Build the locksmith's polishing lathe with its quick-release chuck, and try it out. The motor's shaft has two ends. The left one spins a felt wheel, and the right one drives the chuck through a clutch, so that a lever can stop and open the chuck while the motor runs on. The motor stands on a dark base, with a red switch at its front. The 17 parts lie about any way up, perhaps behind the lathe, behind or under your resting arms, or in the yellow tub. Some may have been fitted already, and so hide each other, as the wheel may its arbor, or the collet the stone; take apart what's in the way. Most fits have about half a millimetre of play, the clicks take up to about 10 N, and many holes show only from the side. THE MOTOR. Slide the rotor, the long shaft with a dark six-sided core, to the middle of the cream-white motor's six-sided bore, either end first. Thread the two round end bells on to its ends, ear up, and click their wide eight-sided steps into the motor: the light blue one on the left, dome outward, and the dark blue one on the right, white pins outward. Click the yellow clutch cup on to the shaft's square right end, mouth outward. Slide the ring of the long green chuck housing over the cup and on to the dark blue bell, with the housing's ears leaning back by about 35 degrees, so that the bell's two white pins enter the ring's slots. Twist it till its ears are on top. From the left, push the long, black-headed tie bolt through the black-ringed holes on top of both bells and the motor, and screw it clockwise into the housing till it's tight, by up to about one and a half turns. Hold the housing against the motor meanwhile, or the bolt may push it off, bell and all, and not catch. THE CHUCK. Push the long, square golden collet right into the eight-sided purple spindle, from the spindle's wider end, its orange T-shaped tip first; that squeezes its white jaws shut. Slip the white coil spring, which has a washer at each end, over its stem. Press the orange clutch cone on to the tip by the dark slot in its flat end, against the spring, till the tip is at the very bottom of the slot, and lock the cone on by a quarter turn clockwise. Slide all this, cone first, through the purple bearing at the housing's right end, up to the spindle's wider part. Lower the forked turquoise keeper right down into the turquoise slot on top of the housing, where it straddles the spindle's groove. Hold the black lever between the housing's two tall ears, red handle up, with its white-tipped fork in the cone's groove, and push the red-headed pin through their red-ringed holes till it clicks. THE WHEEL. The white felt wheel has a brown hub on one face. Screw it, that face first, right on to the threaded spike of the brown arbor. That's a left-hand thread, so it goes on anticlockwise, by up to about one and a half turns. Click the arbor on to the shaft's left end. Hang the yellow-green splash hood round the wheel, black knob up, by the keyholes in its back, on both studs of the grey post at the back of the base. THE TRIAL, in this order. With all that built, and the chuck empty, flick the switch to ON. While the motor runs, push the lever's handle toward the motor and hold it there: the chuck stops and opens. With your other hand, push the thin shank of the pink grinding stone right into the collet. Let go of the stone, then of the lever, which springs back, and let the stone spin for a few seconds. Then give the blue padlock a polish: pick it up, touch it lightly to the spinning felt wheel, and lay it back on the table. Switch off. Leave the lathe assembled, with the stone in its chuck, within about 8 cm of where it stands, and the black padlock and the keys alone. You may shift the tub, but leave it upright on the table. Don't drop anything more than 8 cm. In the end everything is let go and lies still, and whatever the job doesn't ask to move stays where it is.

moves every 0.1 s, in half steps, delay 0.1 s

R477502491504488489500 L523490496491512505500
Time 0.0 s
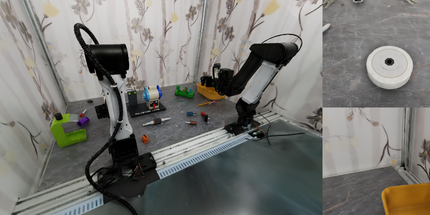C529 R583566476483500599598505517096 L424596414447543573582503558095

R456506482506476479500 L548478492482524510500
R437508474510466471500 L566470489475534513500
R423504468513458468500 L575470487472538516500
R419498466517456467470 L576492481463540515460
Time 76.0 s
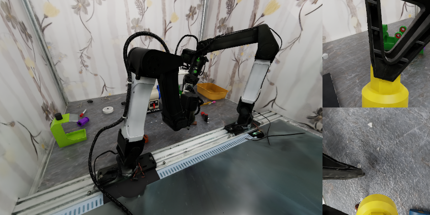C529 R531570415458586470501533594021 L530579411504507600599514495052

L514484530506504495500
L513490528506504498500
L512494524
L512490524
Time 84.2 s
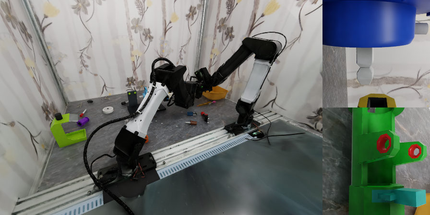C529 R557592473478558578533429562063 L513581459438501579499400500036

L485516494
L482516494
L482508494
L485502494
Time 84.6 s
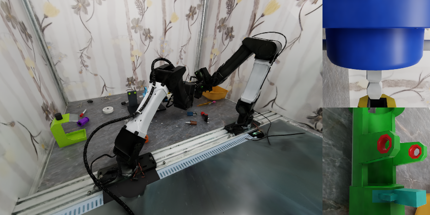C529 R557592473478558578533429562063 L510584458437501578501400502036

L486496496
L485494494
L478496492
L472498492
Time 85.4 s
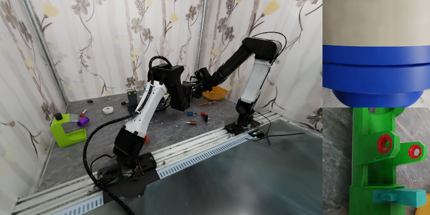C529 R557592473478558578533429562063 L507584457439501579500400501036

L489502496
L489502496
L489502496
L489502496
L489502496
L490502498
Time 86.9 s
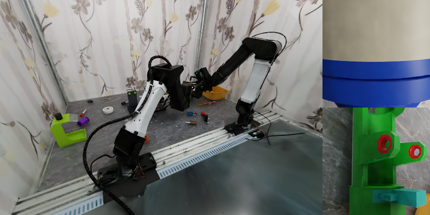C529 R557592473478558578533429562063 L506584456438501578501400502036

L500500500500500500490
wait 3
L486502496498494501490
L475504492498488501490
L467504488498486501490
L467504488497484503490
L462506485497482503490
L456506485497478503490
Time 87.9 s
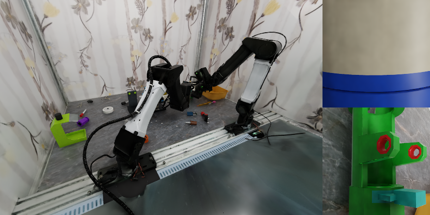C529 R557592473478558578533429562063 L505584456437501578501400502036

L449508483497476503490
L445508481497474503490
L440510477495472504490
L435510476495470504490
L435510476495470504490
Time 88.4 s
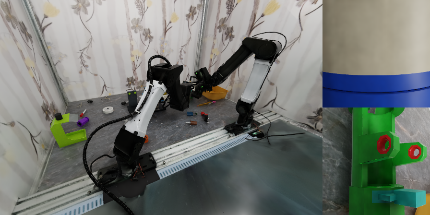C529 R557592473478558578533429562063 L505584456438501578501400502036

L437510477495468504490
L435510479495468504490
L435510479495468504490
L437510477497468505490
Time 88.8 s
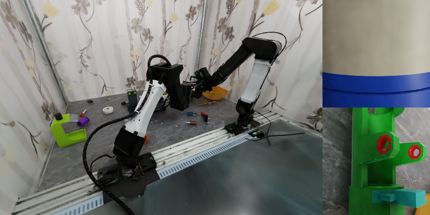C529 R557592473478558578533429562063 L505584456438502578500400502036

L437510477497468505490
L437510477497468505490
L435510479497468505490
L435510479497468505490
L435510479497468505490
L452508483498476504490
L467504488497484503490
L483502496498492501490
L498500501500500500490
L497500500500498500514
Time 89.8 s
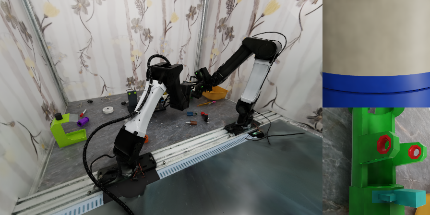C529 R557592473478558578533429562063 L505584456438502578500400503036

L497500500500498500511
L497500500500498500510
L512498505502506499500
L532496507503514497500
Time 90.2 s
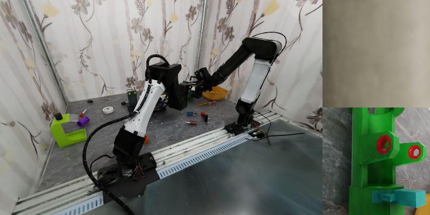C529 R557592473478558578533429562063 L499584455432502573501400504047

L538496508503516497500
L533496509503514497500
L530496508503514497500
R513522518 L539492491505512496500
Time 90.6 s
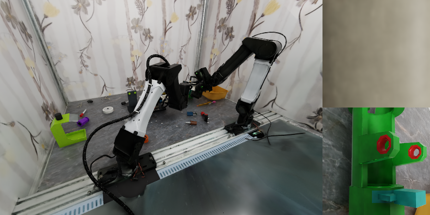C529 R557592473478558578533429562063 L501584455433502575501400504047

R524542538 L548488473506510495500
R523538533 L538490474503506495500
R506528532 L537484464505504493500
R487512532505494503500 L534478456506500492500
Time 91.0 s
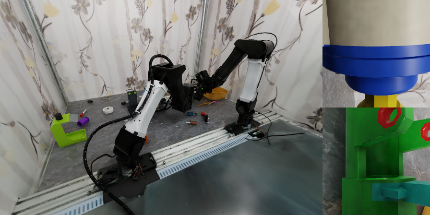C529 R562599478482560578535430562063 L511584451440502580500400503047

R483512530505494503500 L521454459514496486500
R487506529507496502500 L512432467522494479500
R490500519507496502500 L501426479522494476500
R493496514506496501500 L493416485527494473489
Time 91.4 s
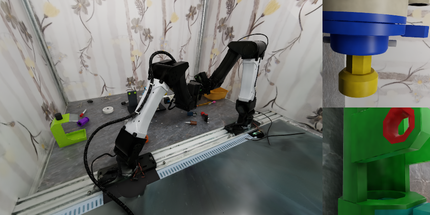C529 R560602481480559578535430562063 L515575447441500581493400495047

R496496508 L490414488528494471489
R498496504 L489428491525494474494
R500498503 L485424494525496474500
R500496503 L483414498527496473500
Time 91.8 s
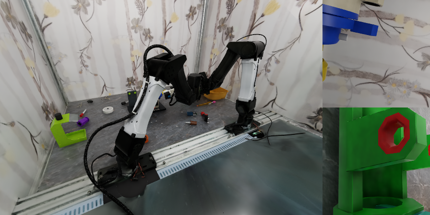C529 R559602482479559578534430562063 L514564445440498580482403484036

L483404498528498471500
L478398502528498474500
L472398507525498480500
L469398513523500484500
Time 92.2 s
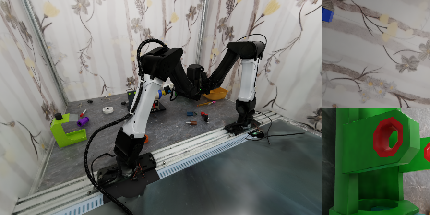C529 R559601483479558579534429562063 L512550445439495579471408472036

L475422513518502487500
L475420513515504493500
R502504499 L473416515513504497500
L469404518513506500500
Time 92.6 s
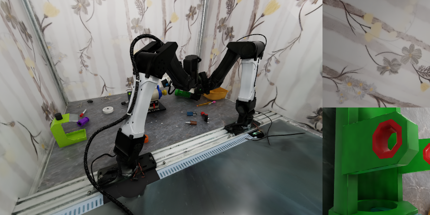C529 R559601483479558579534429562063 L508540446438493578467412465036

R502504499 L473420517510506499500
L470420517508506504500
L469420518505506509500
L464414522503506513500
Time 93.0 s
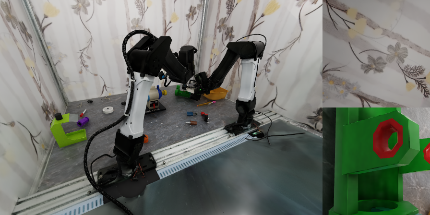C529 R559601483479558579534429562063 L503529447438489578466414462036

L470426517503506510500
R500502497498500501460 L466422518502506514500
R500502497498500501460 L464424519500506518500
R502500499500500500460 L455416524498506523500
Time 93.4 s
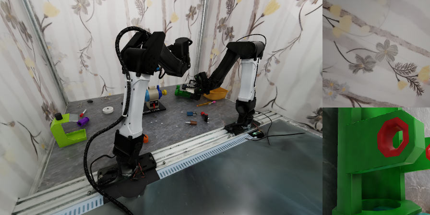C529 R559601483478558579534429562056 L497519450439486578471412461036

R502500499500500500460 L464430519498506520500
R502500499500500500460 L462426516495506522500
L459426519492506528500
L448420522490506532500
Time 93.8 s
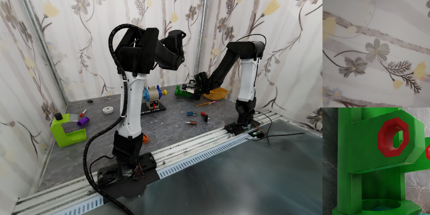C529 R559601483478558579534429562056 L490510452441482579480409464036

L460436518492506525500
L460438518489506527500
L459440519484506534500
L461444519486506533500
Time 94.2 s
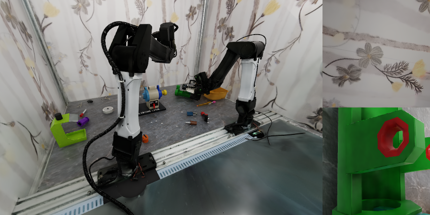C529 R559601483478558579534429562056 L482502455443479580492405470036

L447442518482504538500
L449442517481504539500
L465452514484506531500
L466458513483506530500
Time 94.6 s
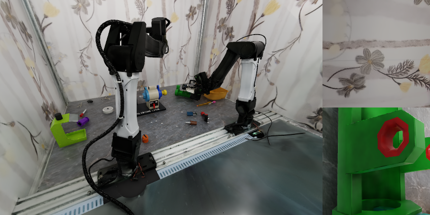C529 R559601483478558579534429562056 L473497458445478581507403478036

L471462512483506530500
L468464511483506530500
L473466505488504523500
L478468502491506520500
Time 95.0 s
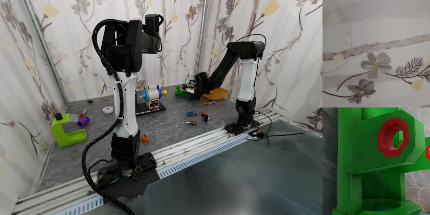C529 R559601483478558579534429562056 L466496461449480584521403490036

L484466500493506516500
L482466500494504515500
L480464498496504514500
L482466497497504513500
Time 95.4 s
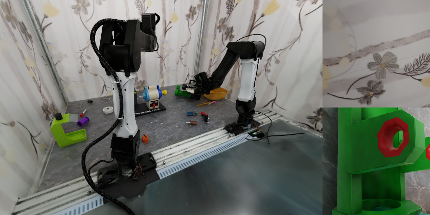C529 R559601483478558579534429562056 L464496462451482586528404496036

L481466495497502513500
L482464494500502513500
L486462493502502509500
L492464491505502506500
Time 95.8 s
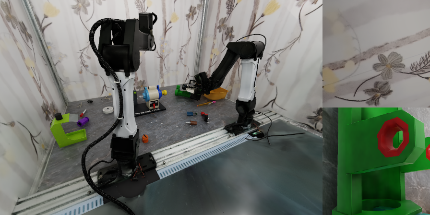C529 R559601483478558579534429562056 L462496463453483587534406500036

L495462491507502502500
L497464490507502502500
L497464490508502501500
L494464490508502501500
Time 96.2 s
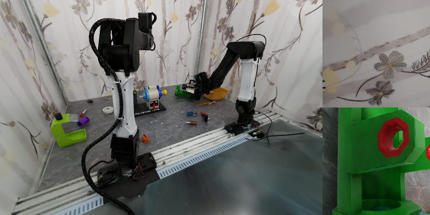C529 R559601483478558579534429562056 L462496463453484587535406501036

L494468490508502501500
L495474491507500499500
L499486496
hold
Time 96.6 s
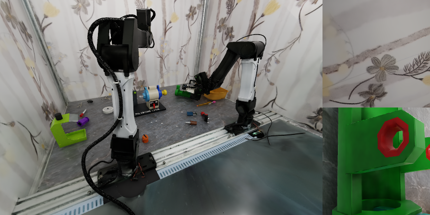C529 R559601483478558579534429562056 L461491461454480586535406497036

L503504503
L503506503
L503506503
L501506504
L500506503
L500506503
L501506504
L501506504
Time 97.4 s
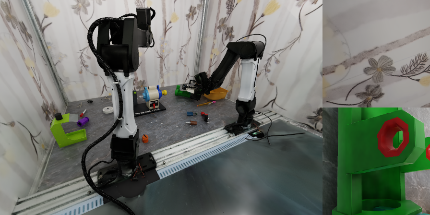C529 R559601483478558579534429562056 L461490461454480586535406497036

L501508504
L500508503
L500508503
L500508503
L500508503
L498508504
L500508503
L480508507487500513500
L459508513476500525500
L443512516465500537500
L439514517459502542500
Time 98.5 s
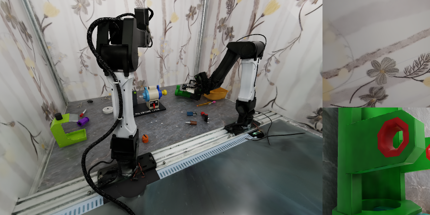C529 R559601482478558579534429562056 L455492462453482587541409503036

L448516515458506543500
L454522517455510546500
L454532517453512544500
L456534516451512544500
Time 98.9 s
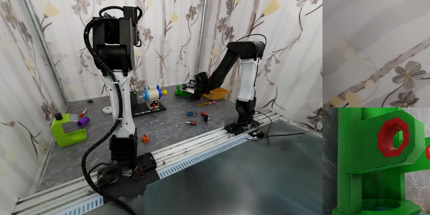C529 R559601482478558579534429562056 L445494463456490589558420519036

L455542514451514541500
L456548513451514541500
L455554509450516539500
L455558506450518539500
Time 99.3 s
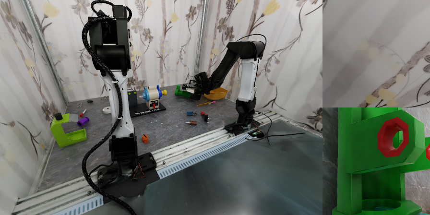C529 R559601482478558579534429562056 L436499464460500592570435531036

L457560502451520538500
L459562498450522537500
L462564495451526535500
L462566492452528533500
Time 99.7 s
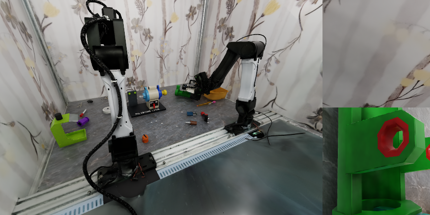C529 R559601482478558579534429562056 L426510463466518592583459538036

L464572488453530531500
L467576486455532530500
L472580482455536527500
L473580481456540526500
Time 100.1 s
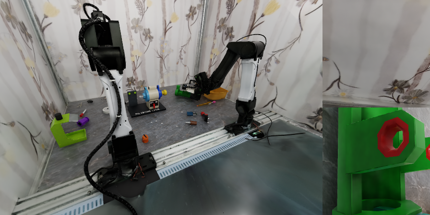C529 R559601482478558579534429562056 L419521461473532591590476535036

L478582480458544525500
L484584477461546522500
L491590476463548518500
L497590474464550517500
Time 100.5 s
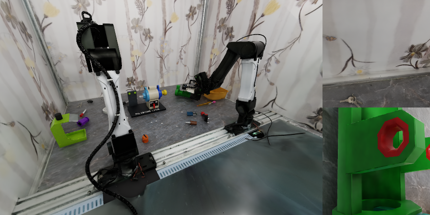C529 R559601482478558579534429562056 L413536457486550585598493520036

L505560481475540511500
L510560481479542509500
L512564480481546508500
L510550484487538506500
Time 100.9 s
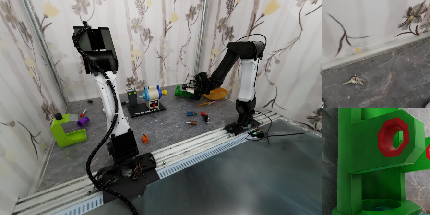C529 R559601482478558579534429562056 L412547454499560580600500501036

L511562485485540504500
L518570485486544502500
L519556489488538502500
L525564489489540499500
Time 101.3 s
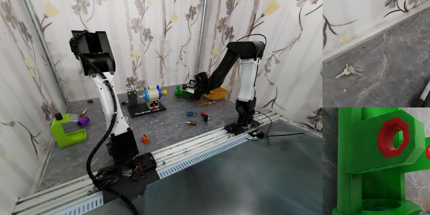C529 R559601482478558578534429562056 L412557452509565575599503486036

L532568492492544499500
L530558493493540498500
L537564498493540498500
L544566500493540498500
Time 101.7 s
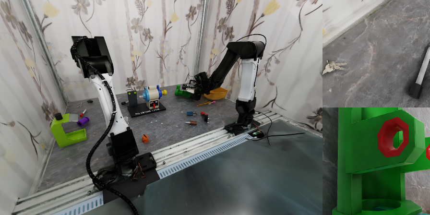C529 R559601482478558578534429562056 L415569452522569569594503467036

L552570503495542497500
L559574505492540496500
L567576509492538496500
L567570509493536495500
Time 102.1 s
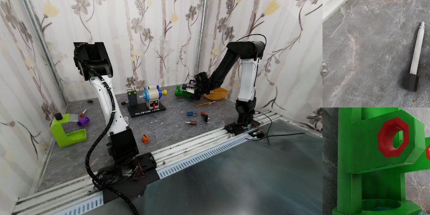C529 R559601482478558578534429562056 L420582453531572561587503452036

L555550504496528495500
L547546500495522494500
L541542499495520494500
L540546498494518492500
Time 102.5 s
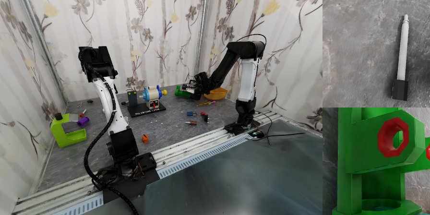C529 R559601482478558578534429562056 L426587455536574557582505443036

L540546498492516491500
L537538498495514491500
L531528497495512491500
L529524494495512491500
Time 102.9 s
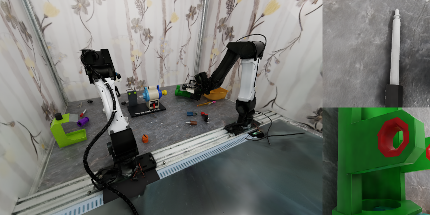C529 R559601482478558578534429562056 L429593456539575554578504438036

L529528494495512491500
L529526494495510491500
L530524496495510491500
L527518495495508491500
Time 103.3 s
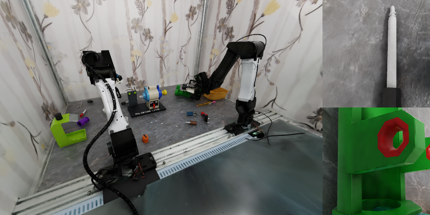C529 R559601482478558578534429562056 L431596456540575552576505435036

L525518492494508490500
L521516491494506490500
L518512490494504490500
L518508490495504488500
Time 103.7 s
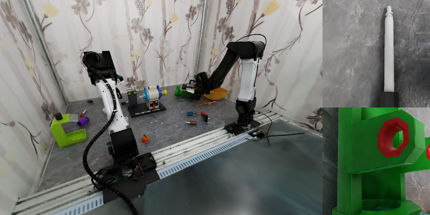C529 R559601482478558578534429562056 L431597456541576551575505434036

L518506490495504488500
L516506492495504491500
L512504493496502493500
L509500495
